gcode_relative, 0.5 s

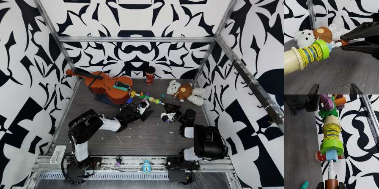R 337 -215 162, 75 66 -6, 22 -16 96, 14. L 310 -108 156, 50 -86 -12, -87 -50 -1, 35. Camera -137 -39 897, 61 -1 -79, 0 -100 1

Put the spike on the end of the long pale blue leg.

T1 G91 G1 X0.3 Y0.3 Z-0.5 A0.0 B0.0 C0.0 S0.0
T2 G91 G1 X0.0 Y0.0 Z0.0 A0.0 B0.0 C0.0 S35.1
